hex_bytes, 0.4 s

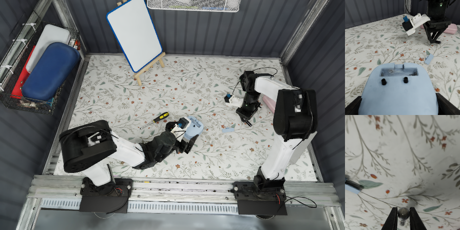R 347 850 481, 10 99 -11, 67 1 75, 13. L 70 782 386, 64 32 70, 74 1 -68, 88. Camera 885, 1 86 51, 100 -1 0

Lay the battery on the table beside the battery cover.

8197FF892800800800EAE8008008008008008007E2
